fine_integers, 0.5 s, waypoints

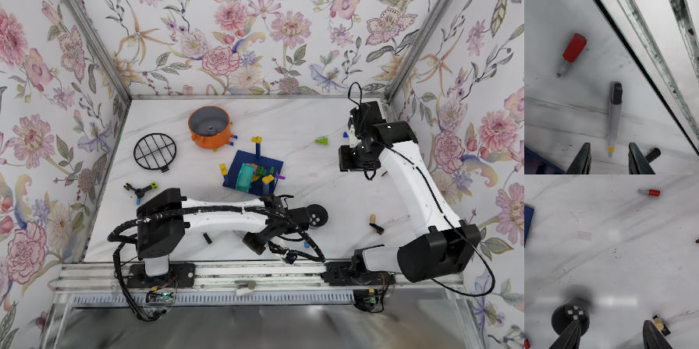R 270 -263 210, 30 0 -95, 2 -100 1, 49. L 93 12 71, 11 18 -98, -80 60 2, 30. Camera -159 4 903, 50 -1 -87, -1 -100 0
26968,-26317,20974,30994,259,4756,4945,9315,1227,7122,-13131,26523,1645,3044

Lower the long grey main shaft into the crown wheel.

26981,-26188,20974,31134,252,4764,4921,9300,1889,5979,-12455,26561,2091,2989
